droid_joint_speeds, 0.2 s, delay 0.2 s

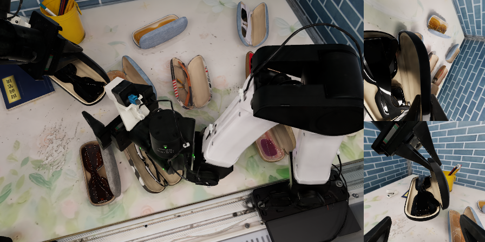R joints 70 101 30 72 37 0, 237 49 178, 83 56 1, 56 -83 0, 89. L joints -24 84 75 -42 21 -68, 327 89 236, 39 -57 -73, 43 -59 69, 11. Camera -143 -11 694, 50 -12 -86, -25 -97 -1

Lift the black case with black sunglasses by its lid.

[-0.07, 0.10, 0.13, -0.01, -0.06, -0.03, 0.00, 0.00, 0.00, 0.00, 0.00, 0.00, 0.00, 1.00]
